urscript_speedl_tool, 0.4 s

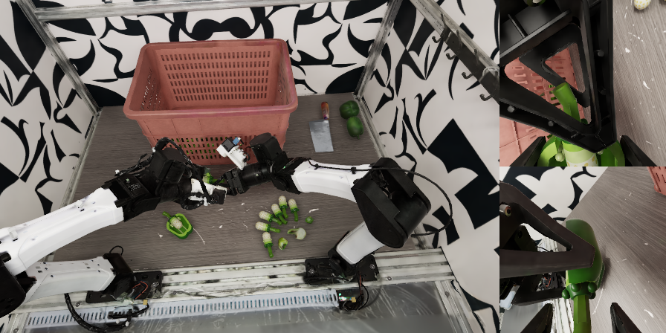R -101 671 398, -91 40 -5, 26 67 70, 51. L -140 664 406, 43 70 57, -21 69 -69, 66. Camera 841, -1 82 57, 100 2 0

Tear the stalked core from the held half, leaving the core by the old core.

speedl(in_tool([0.000, 0.000, 0.000, 0.00, 0.00, 0.00]), a=5) # right
rq_move(114) # right
speedl(in_tool([0.000, 0.000, 0.000, 0.00, 0.00, 0.00]), a=5) # left
rq_move(83) # left
